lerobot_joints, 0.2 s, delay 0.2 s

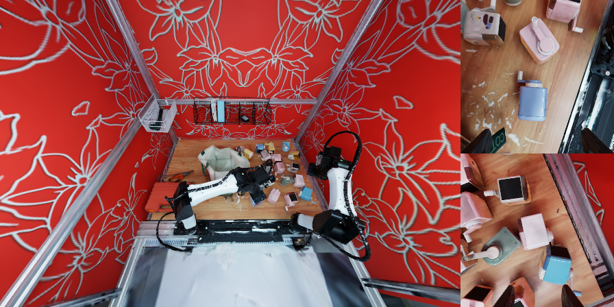R joints -23 71 75 -71 1 0, 245 -412 218, 37 -16 -91, -40 -92 0, 41. L joints -68 96 90 -56 1 1, 141 -84 193, 14 -45 -88, -94 -34 2, 79. Camera -149 80 879, 64 -1 -77, -1 -100 1
{"right_j1.pos": -23.4, "right_j2.pos": 70.9, "right_j3.pos": 75.5, "right_j4.pos": -71.2, "right_j5.pos": 1.0, "right_j6.pos": 0.5, "right_grip.pos": 44, "left_j1.pos": -67.7, "left_j2.pos": 96.2, "left_j3.pos": 90.2, "left_j4.pos": -55.5, "left_j5.pos": 1.3, "left_j6.pos": 1.2, "left_grip.pos": 86}

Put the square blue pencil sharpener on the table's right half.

{"right_j1.pos": -23.4, "right_j2.pos": 70.9, "right_j3.pos": 75.5, "right_j4.pos": -71.2, "right_j5.pos": 1.0, "right_j6.pos": 0.5, "right_grip.pos": 45, "left_j1.pos": -68.1, "left_j2.pos": 95.0, "left_j3.pos": 90.4, "left_j4.pos": -57.3, "left_j5.pos": 0.8, "left_j6.pos": 1.4, "left_grip.pos": 86}
